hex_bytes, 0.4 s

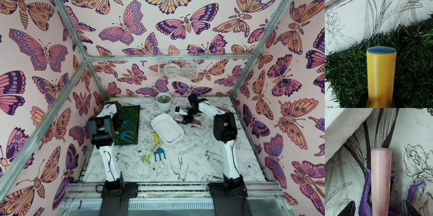R 157 867 595, -41 91 10, 21 -1 98, 53. L -362 859 484, -28 94 -20, 28 28 92, 22. Camera 905, -1 77 63, 100 1 0

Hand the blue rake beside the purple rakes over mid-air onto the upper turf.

8017FF7F5800800800638800800800800800800FE5
